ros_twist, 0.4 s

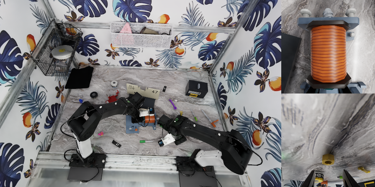R 142 -217 63, 13 -29 -95, 90 43 0, 44. L 255 2 54, 4 -44 -90, -100 -9 0, 26. Camera -144 17 936, 56 0 -83, 3 -100 2

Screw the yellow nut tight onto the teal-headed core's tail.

right_twist: {linear: {x: 0.000, y: 0.000, z: 0.001}, angular: {x: 0.02, y: 0.00, z: 0.01}}
right_gripper: {position: 0.046}
left_twist: {linear: {x: 0.000, y: 0.000, z: 0.000}, angular: {x: 0.00, y: 0.00, z: 0.00}}
left_gripper: {position: 0.012}
